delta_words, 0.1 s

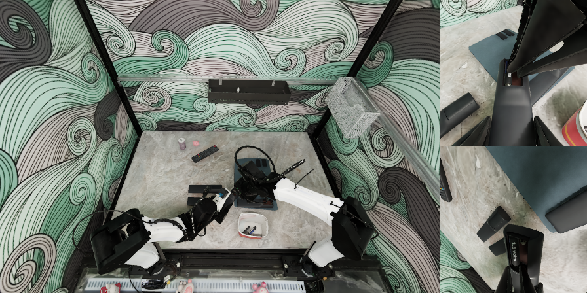R 89 777 390, -40 86 31, 60 50 -62, 11. L 40 806 351, 61 45 65, 73 0 -68, 44. Camera 901, 1 77 64, 100 -2 0

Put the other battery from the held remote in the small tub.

R left 2 down 5 near 1 ccw 3 tipright 2 L right 0 close 44
